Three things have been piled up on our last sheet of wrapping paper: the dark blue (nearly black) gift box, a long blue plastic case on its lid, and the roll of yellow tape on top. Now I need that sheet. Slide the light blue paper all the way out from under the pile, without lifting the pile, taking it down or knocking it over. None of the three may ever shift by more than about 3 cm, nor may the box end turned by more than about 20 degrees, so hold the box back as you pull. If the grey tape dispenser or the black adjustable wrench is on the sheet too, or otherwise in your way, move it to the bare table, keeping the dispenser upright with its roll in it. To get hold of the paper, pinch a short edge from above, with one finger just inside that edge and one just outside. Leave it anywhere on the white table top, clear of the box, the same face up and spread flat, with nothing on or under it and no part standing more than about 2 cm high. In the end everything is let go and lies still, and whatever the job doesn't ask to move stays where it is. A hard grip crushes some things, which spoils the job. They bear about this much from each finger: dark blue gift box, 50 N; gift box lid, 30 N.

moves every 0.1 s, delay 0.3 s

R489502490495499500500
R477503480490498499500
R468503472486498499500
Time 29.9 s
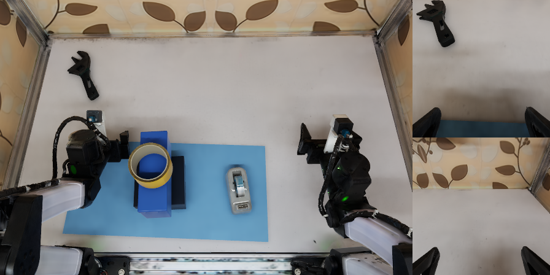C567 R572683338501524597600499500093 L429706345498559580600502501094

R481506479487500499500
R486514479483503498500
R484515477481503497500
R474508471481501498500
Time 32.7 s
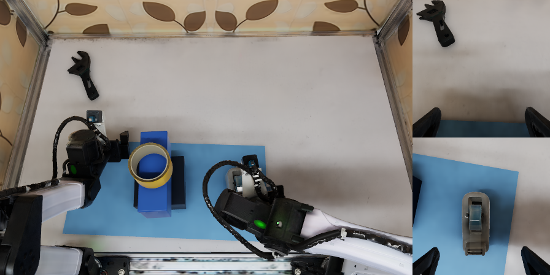C567 R521690295492585551599500515093 L429706345498559580600502501094

R502498494497500498500
R503499496498500497500
R503498497498500497500
R502498497
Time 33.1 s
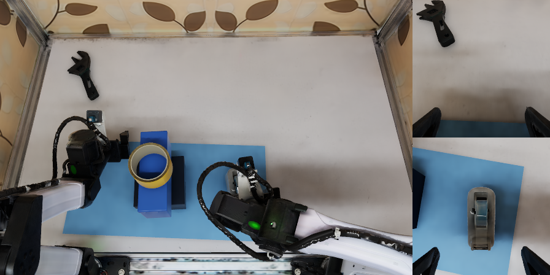C567 R520690294492587549599501515093 L429706345498559580600502501094

R502498497
R502498498
R503500498
R502500499
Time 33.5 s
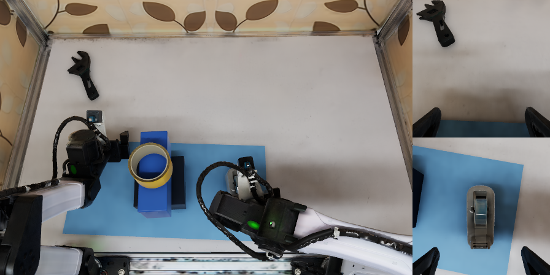C567 R520690293493587548599500515093 L429706345498559580600502501094

hold
hold
hold
hold
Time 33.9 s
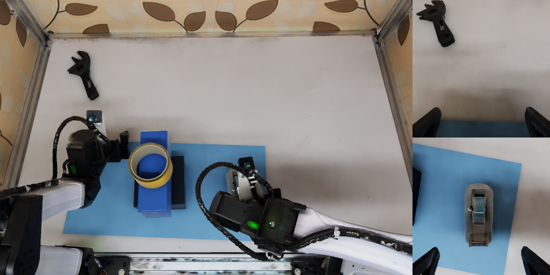C567 R520690293495588547599498515093 L429706345498559580600502501094

R498512508
R496524515
R495535521
R497541524
R494539524
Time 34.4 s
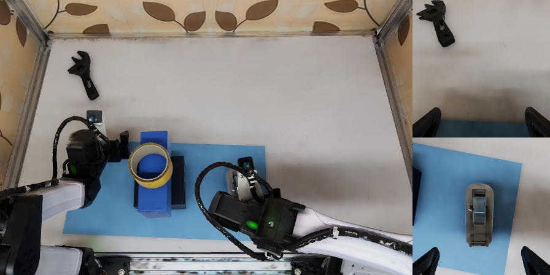C567 R520691293494588547599498515093 L429706345498559580600502501094

R491537526502498503500
R491528521503498504500
R493521516503498504500
R495510510503498503488
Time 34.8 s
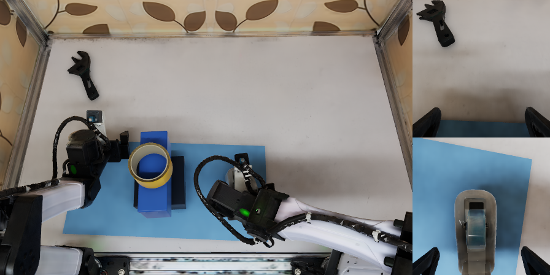C567 R520704300498589545599496513093 L429706345498559580600502501094

R497505506502498502488
R500504504501498501493
R503504502
R504505502
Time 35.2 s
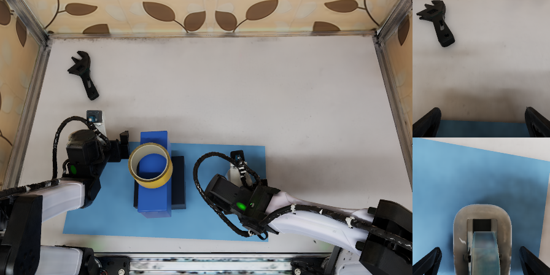C567 R517708304495588547599498514082 L429706345498559580600502501094

R504505501
R504504501500500500484
R502502501500500500484
R501501501500500500492
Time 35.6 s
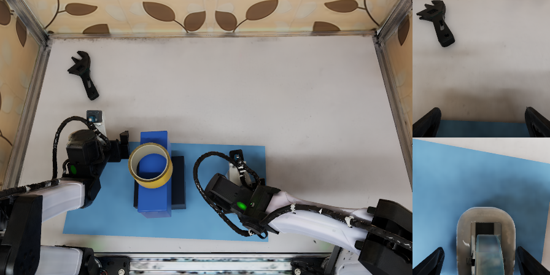C567 R517709304494588547599499515082 L429706345498559580600502501094

hold
hold
hold
R500500499500500500460
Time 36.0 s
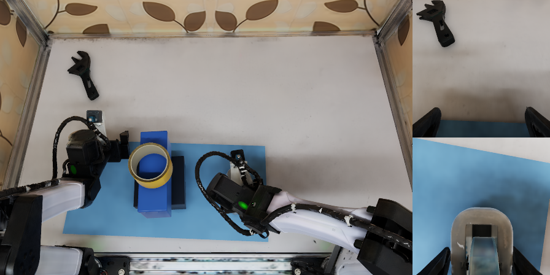C567 R518709305494588547599499515066 L429706345498559580600502501094

R500500499500500500460
R499500499500500500460
R500500499500500500460
R500500499500500500460
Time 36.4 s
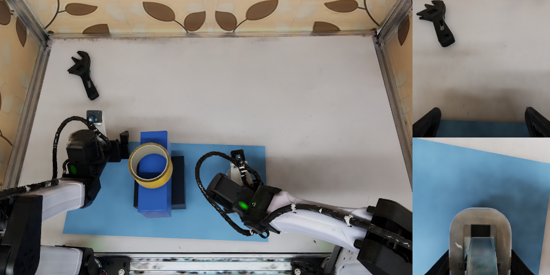C567 R518710305494588547599498515055 L429706345498559580600502501094

R500476500
R500452500
R500453500
R496458505503501503490
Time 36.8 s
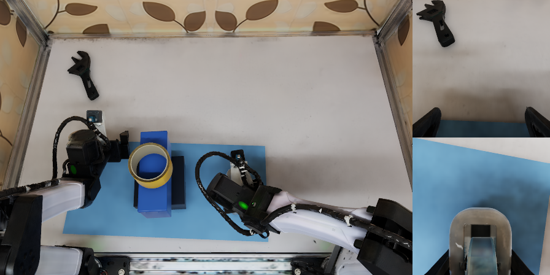C567 R518709305494588547599498515055 L429706345498559580600502501094

R495472506504501503490
R497482505503501502490
R495482507504501503490
R492481509505502505490
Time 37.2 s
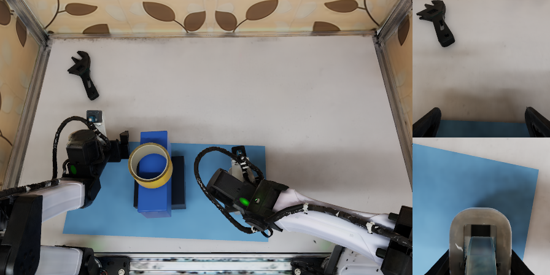C567 R519702303496590544599496516055 L429706345498559580600502501094

R491481509506501505490
R493484508505501504490
R497490506504501502490
R500496505503501501490
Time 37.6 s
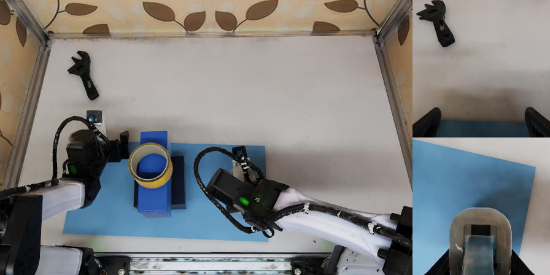C567 R519700303496590544599497516055 L429706345498559580600502501094

R501499503
R501500502
hold
hold
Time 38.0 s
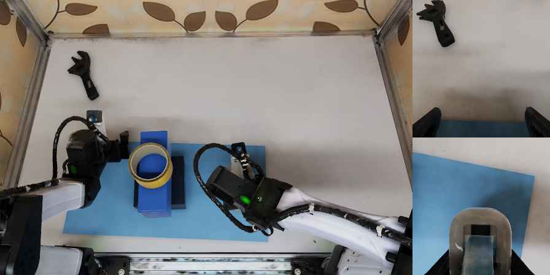C567 R518698304494589546599499516056 L429706345498559580600502501094

hold
hold
hold
R501502499
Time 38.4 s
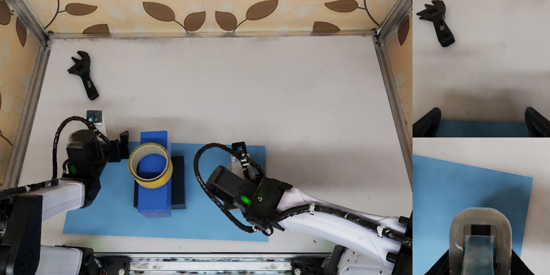C567 R518697305494588547599499515056 L429706345498559580600502501094

R502503499
R502502499
R501502499
hold
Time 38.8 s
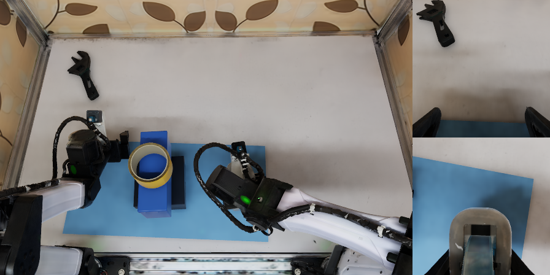C567 R517697305493588547599499515056 L429706345498559580600502501094

hold
R503500514500501499490
R506500529500502499490
R507500542500503499490
R500500532
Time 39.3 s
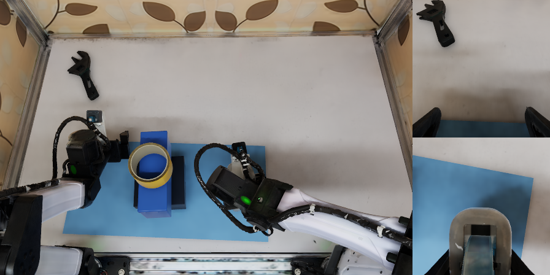C567 R518698305494588547599499515056 L429706345498559580600502501094

R493498532499497502490
R491497535499496503490
R492497543498497503490
R492497534499498502490
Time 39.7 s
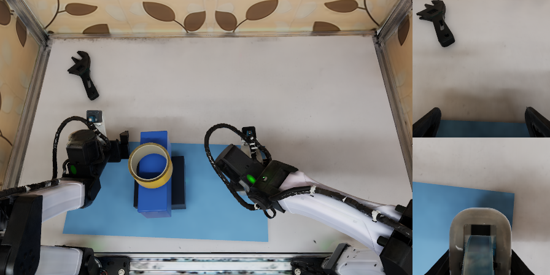C567 R524698315500587548600496507056 L429706345498559580600502501094

R491497533499497503490
R491498535499496503490
R493499543498497503490
R494499535499498503490
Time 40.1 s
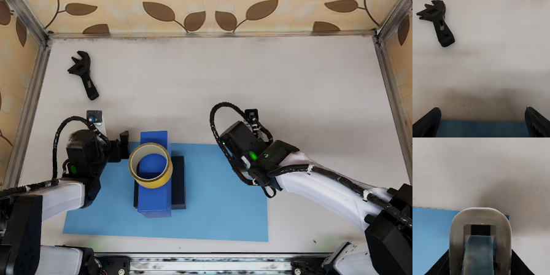C567 R526697326501588548600496505056 L429706345498559580600502501094

R492498535500497503490
R492498536499497503490
R492498545499497504490
R494499534499498504490
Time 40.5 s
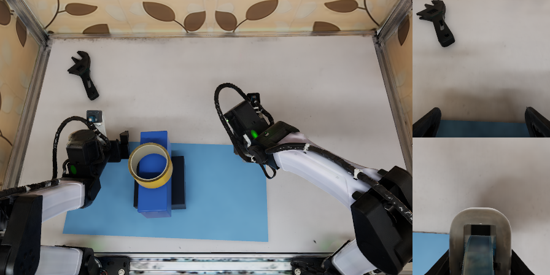C567 R528697338503588548600496502056 L429706345498559580600502501094

R497499533499498503490
R496500534498497503490
R494500544498497503490
R493500533498497503490
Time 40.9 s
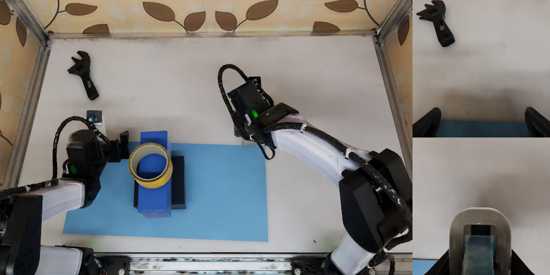C567 R529697349503587549600497500056 L429706345498559580600502501094

R497502532498498503490
R497504532497498502490
R495505534498498503490
R494514527498497503490
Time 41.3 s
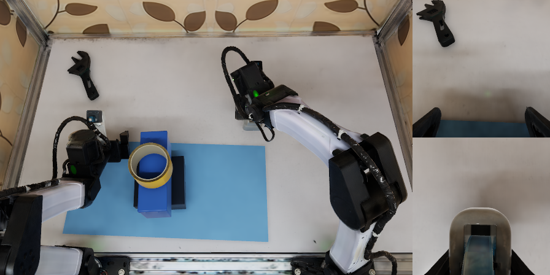C567 R531697361504587549600497498056 L429706345498559580600502501094

R495520515498497503490
R492522510498496503490
R489521509499496504490
R489517508501496505490
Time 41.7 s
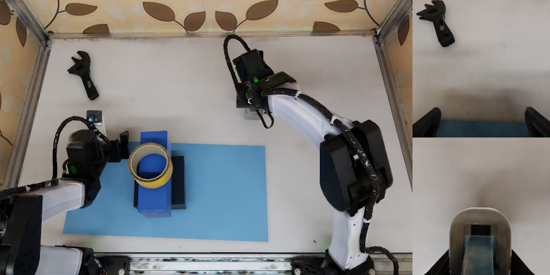C567 R533700369506588547600495496056 L429706345498559580600502501094

R489515507501496505490
R489516505500496505490
R490516504500496504490
R490518503499497504490
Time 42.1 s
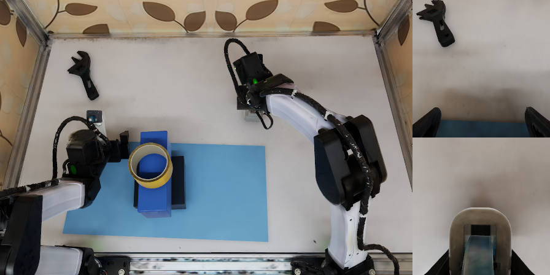C567 R533704370506588547600495497056 L429706345498559580600502501094

R490519502499497504490
R491517502499497504490
R491514502499497504490
R491510503499497504490
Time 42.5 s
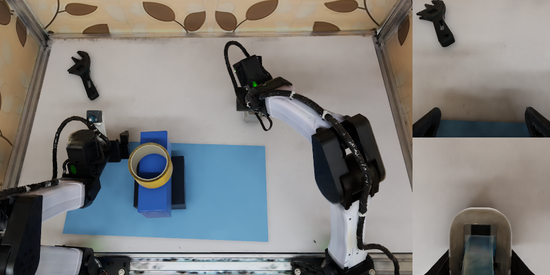C567 R532707371505588548600496497056 L429706345498559580600502501094

R490508503499497504490
R491508503499497504490
R491508503499497504490
R492506502499497503490
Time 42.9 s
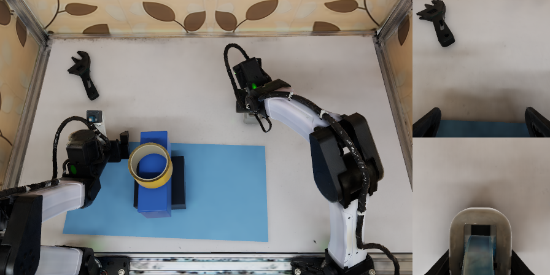C567 R532709370505588547600496497056 L429706345498559580600502501094

R494502502500498502490
R494502502
R496502502
R497502502
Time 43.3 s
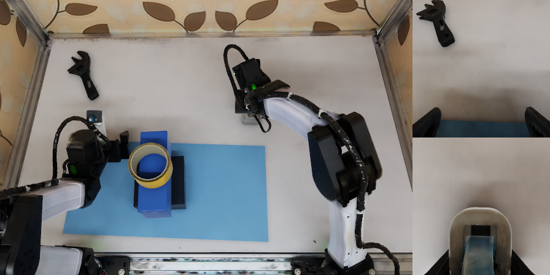C567 R531710371503588547600497498056 L429706345498559580600502501094

R497502502
R497502502
R498502502
R498502501
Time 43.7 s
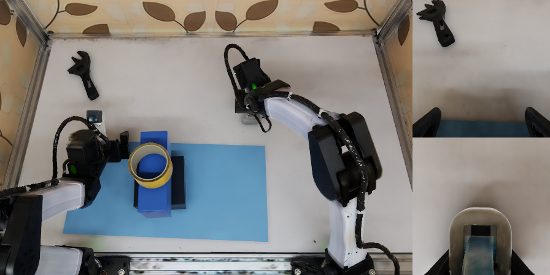C567 R531710371502588547600498499056 L429706345498559580600502501094

R499502500
R499502500
hold
hold
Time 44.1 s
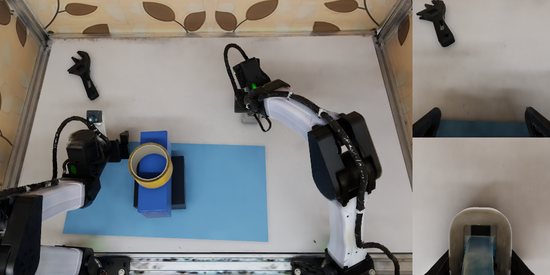C567 R531710371502588547600498499056 L429706345498559580600502501094

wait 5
R499501500500500501538 L506502513495505503500
R499501500500500501538 L513505526489511505500
R500501500500500500532 L513503526490510505500
R504490488497500498500 L519503526489513505500
R506477481495500497500 L523507522485516506500
R506475481495500497500 L521508519486514506500
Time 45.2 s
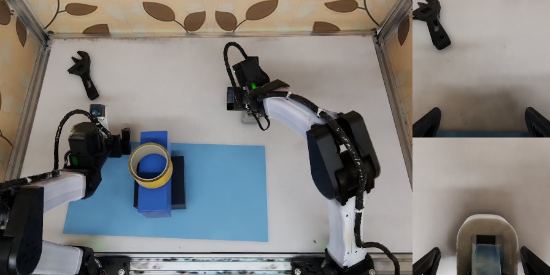C567 R529709374499586551600502500092 L430706353500563577600504496094

R506461480497500498500 L526505519486515506500
R505451480 L530506515485517506500
R505454480 L528507514486515506500
R505454479498501498500 L531505511486516506500
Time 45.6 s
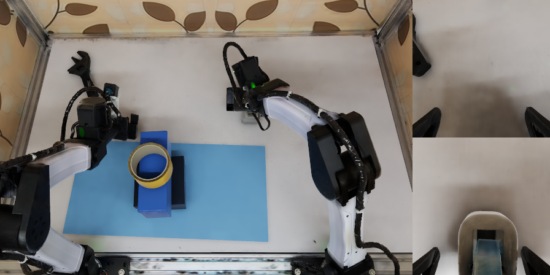C567 R529707372500588548600500500093 L436706361506571570598509484094

R507457476496501497500 L534505507485516507500
R509463475495501497500 L533504505486515506500
R510460475496502497500 L537503501486516506495
R511457474496502497500 L538504496485516507495
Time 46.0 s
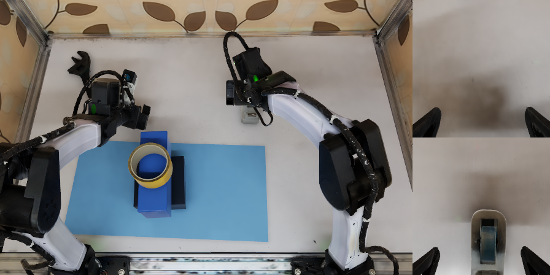C567 R528695370498587550600502501093 L446706368511579561594512468094

R510459475497501497500 L535505495486515507500
R512472463495501497491 L537505489486516508500
R516486450493502496491 L536505484485516509500
R517496444491502496494 L533505483486515508500
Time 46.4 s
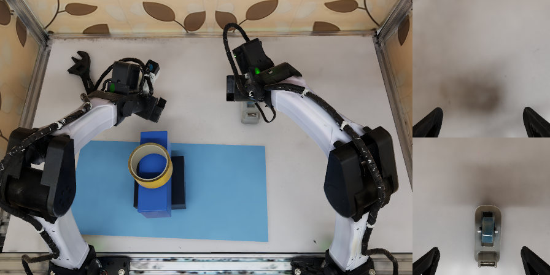C567 R528687368498587549600502501093 L458705371514584552588513455089

R519503440490502496489 L533505478487515509500
R519505441490503496489 L531506473486515510500
R519505444490503496494 L528506473487514510500
R518503444490503497490 L526505471487514511500
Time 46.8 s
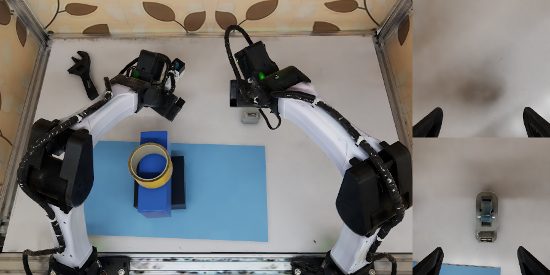C567 R529682357497588547600502501079 L472705369516590541578514438089

R519504442490503497490 L522505466487514512500
R519506443490503497494 L518505467487513512500
R519506441490502497489 L516505463487513513500
R519507440490502497490 L514506461487513513500
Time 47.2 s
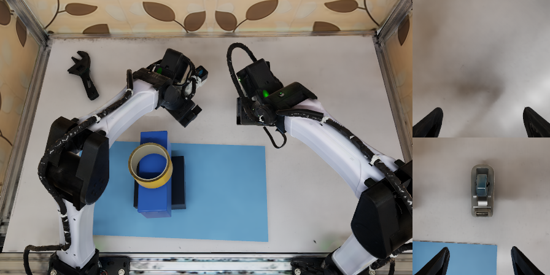C567 R530683346498590543600502500067 L483705363515594531568513427089

R519508442489502496495 L510506461487513513500
R519508441489502496489 L507505460487513513495
R520510440489503496489 L504504458487513514495
R522511441488503496494 L502503459487512514500
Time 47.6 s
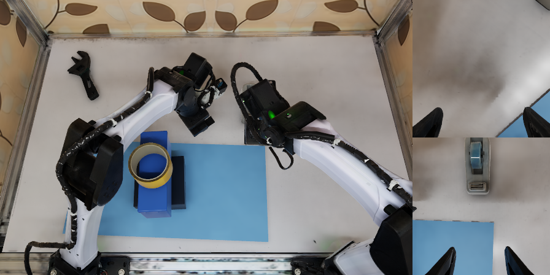C567 R533684333498592538600503499055 L491705354510597521556511418089

R522510440488503496490 L499503457487513514500
R523510440488503496490 L497503456487514515500
R523512441488502495494 L493502457487513514500
R522510455490502494500 L491501454486514515500
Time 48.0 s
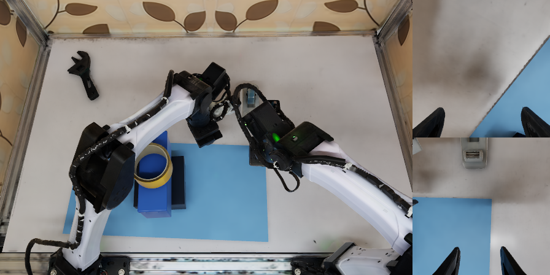C567 R534685319497594533600504498040 L496706342503599510542508409085

R520508469491503494500 L488499450484515517500
R518507478492503494500 L487499459486512515500
R518508480493502494500 L484498459486512515500
R518507481493501494500 L481497460486511515500
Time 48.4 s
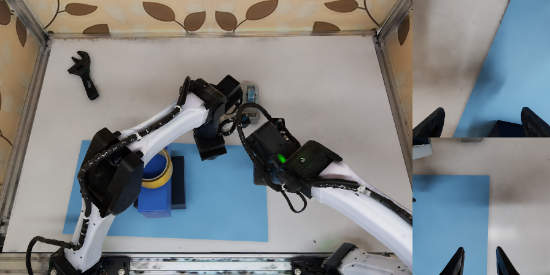C567 R535686309496596529600505498034 L498706332495600502530504405085

R517507481494501494500 L480496460486511515500
R516506483494500494500 L481497468489508513500
R512503487496500495500 L481496471489507513500
R508502492497500497500 L479496473489506512500
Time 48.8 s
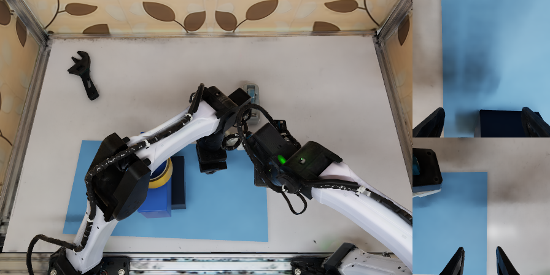C567 R537687307498596527600503496034 L497705321484599494517497401085

R505501496 L478496473489506512500
R503501498 L480496475490506512500
L480496475490505512500
L480496476491505511500
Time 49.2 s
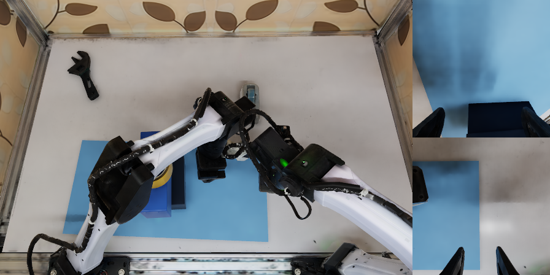C567 R539688304501597523600500496034 L496704317480598491512493401085

L480496477491504511500
L480496478491504511500
L481495480492504510500
L481495482492503510500
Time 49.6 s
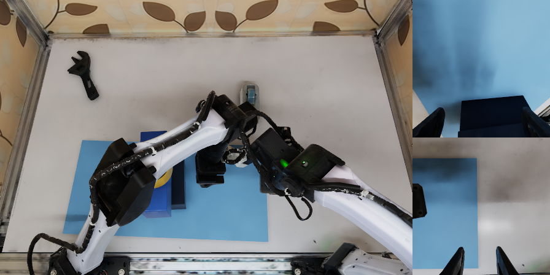C567 R540688303502597523600499496034 L494704313475596488508489401085

L482495484493502509500
L483495486494502509500
L483495487494502508500
L484496487494502508500
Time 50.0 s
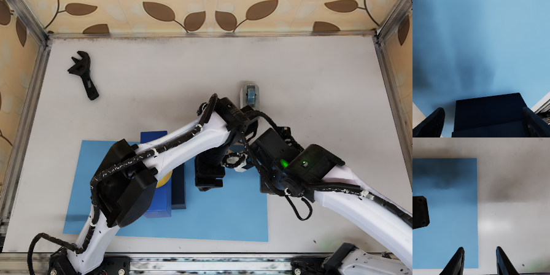C567 R540688303502597523600499496034 L494704311473595487506488401085

L484495487494501508500
L485496488494501508500
L488497490495501506500
L491498493497501504500
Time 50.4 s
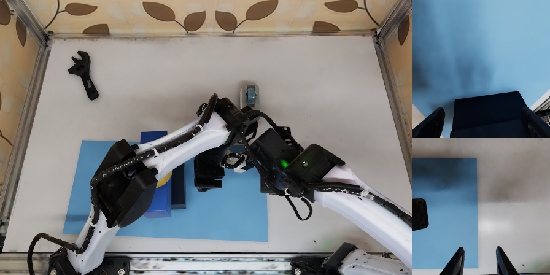C567 R540688303502597523600499496034 L492704310471595485505486401085

L495499496498500503500
L498499498
hold
L502500501
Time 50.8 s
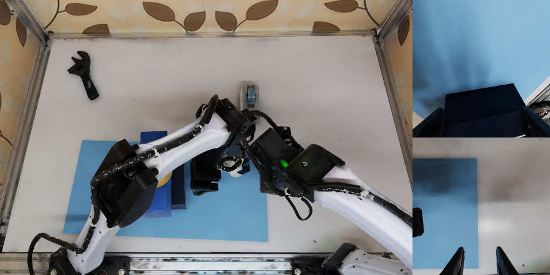C567 R540688304502597523600499496034 L489703307467592482505483402085

L502500502
L503500502
L502500502
L502500502
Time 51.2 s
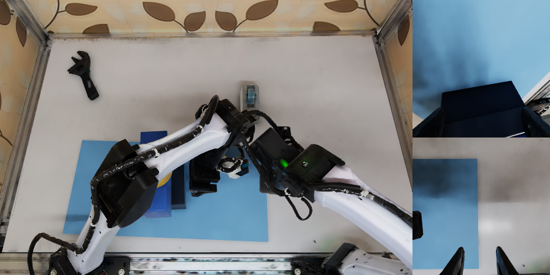C567 R540688304501597523600499496034 L489703307466592481505482402085

hold
hold
hold
hold
R498514495496500500500 L497507500500500501500
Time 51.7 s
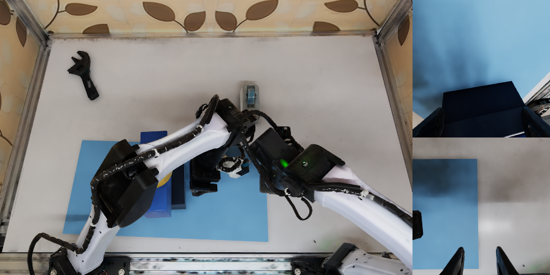C567 R540688304502597523600499496034 L489702307466592481505482402085

R496528490491500500500 L493514499500500503500
R496528489490500500500 L493514499500500503500
R493533487488500501500 L491518499500500504500
R490534487487500503500 L491519500500500504500
R491531488488501503500 L492518500501500504500
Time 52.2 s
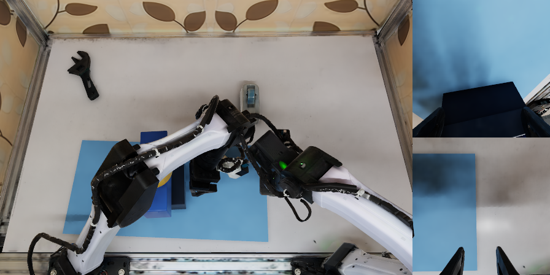C567 R540692302503598520600498496034 L488704307465592481505482402085

R491529488488501503500 L493514500
R491524489490501503500 L495509501
R491523489490501503500 L495506501
R493521489491501502500 L496504501
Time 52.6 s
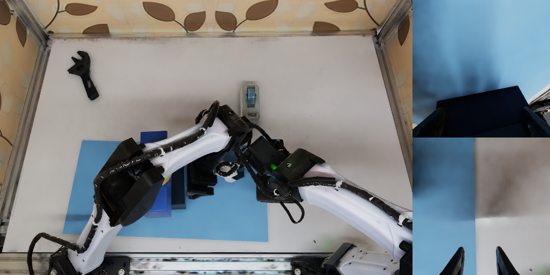C567 R539703299503600509600497496034 L486708306460590481506482402085

R494518490492501502500 L496503500
R495513492493501502500 L497502500
R496512493494501502500 L496502500
R497512494495500501500 L496502500
